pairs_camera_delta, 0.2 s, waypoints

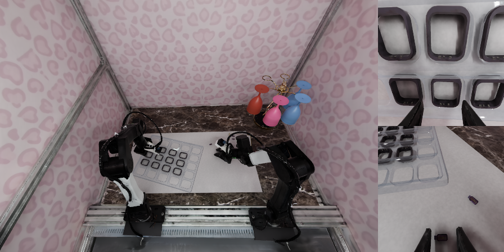R 170 160 949, -74 7 67, 42 -73 53, 32. L -257 159 966, 9 59 80, -30 79 -54, 48. Camera 887, -5 -61 -79

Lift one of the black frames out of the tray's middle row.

R: position x=+0 y=+3 z=+1 rotation rx=-0.7 ry=+0.2 rz=+0.0 grip=-2 | L: position x=+2 y=+2 z=+0 rotation rx=-0.1 ry=+0.0 rz=+0.2 grip=+1
